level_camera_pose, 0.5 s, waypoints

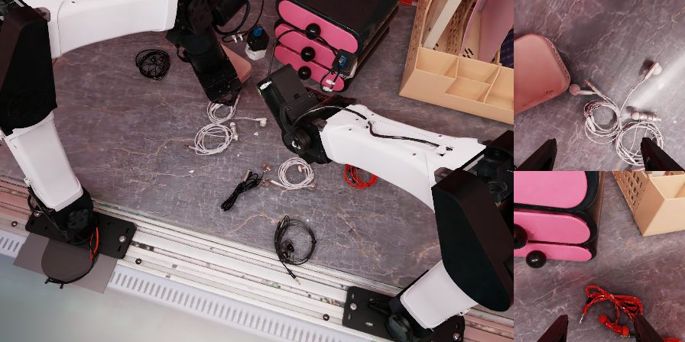R 148 602 395, 44 60 66, 86 -6 -51, 53. L -68 623 456, 18 98 7, 44 -2 -90, 70. Camera 704, 0 92 40, 100 0 0
R537650349544560566586494449053 L483656364518598507544498410070

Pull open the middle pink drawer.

R537648353542557571587497452052 L481658362517598508546499411070
